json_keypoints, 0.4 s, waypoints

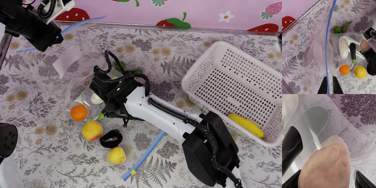R 347 44 47, 33 -7 -94, -6 -100 5, 77. L 420 229 311, 40 -29 -87, -66 -75 -5, 8. Camera -17 4 839, 48 0 -88, 5 -100 2
{"right": {"points": [307.0, 51.5, 160.4, 349.5, 92.0, 45.0, 343.6, -4.8, 49.7]}, "left": {"points": [372.4, 264.2, 415.7, 411.1, 218.6, 310.7, 429.5, 239.6, 312.1]}}

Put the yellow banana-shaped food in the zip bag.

{"right": {"points": [289.2, 20.1, 231.9, 326.3, 61.3, 114.9, 328.0, -35.6, 121.7]}, "left": {"points": [372.1, 263.9, 415.7, 413.5, 221.4, 310.9, 426.6, 236.4, 312.0]}}
